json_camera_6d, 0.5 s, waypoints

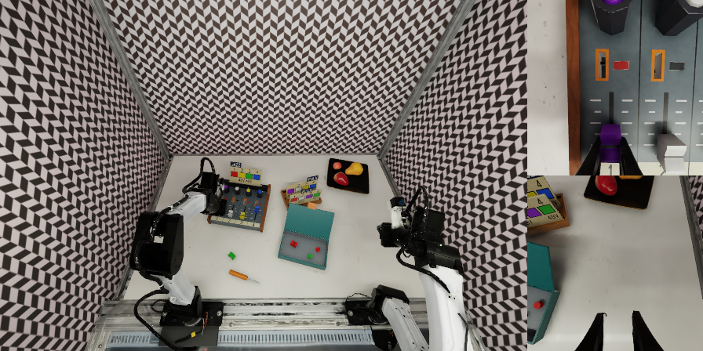R 402 178 751, 0 -2 100, 100 -1 0, 24. L -189 144 946, 7 31 95, 98 13 -11, 16. Camera 879, 0 -64 -77
{"right": {"position": [0.402, 0.178, 0.751], "rotation": [-0.007, -1.000, -0.022, 1.000, -0.007, 0.004], "gripper": 0.024}, "left": {"position": [-0.189, 0.144, 0.946], "rotation": [0.160, -0.942, 0.295, 0.985, 0.132, -0.115], "gripper": 0.016}}

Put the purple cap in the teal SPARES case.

{"right": {"position": [0.403, 0.177, 0.750], "rotation": [-0.010, -1.000, -0.021, 1.000, -0.010, 0.000], "gripper": 0.025}, "left": {"position": [-0.190, 0.142, 0.929], "rotation": [0.168, -0.940, 0.298, 0.983, 0.138, -0.121], "gripper": 0.000}}
